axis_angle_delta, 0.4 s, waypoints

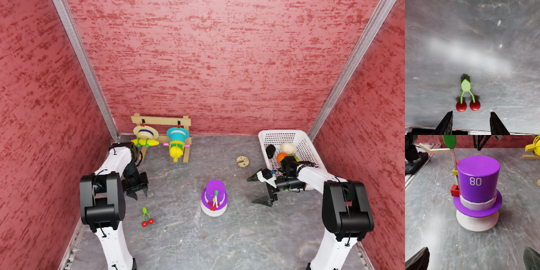R 322 -141 132, -4 93 -36, 100 5 1, 90. L 316 326 82, -22 -15 -96, 40 -92 6, 34. Camera -97 72 888, 69 0 -72, 1 -100 2

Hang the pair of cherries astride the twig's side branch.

right position: 0.0 0.0 0.0; rotation: 0.03 0.98 0.21 0.1; gripper: 9.1
left position: -1.2 0.2 0.0; rotation: 0.06 0.92 0.39 3.7; gripper: 3.4
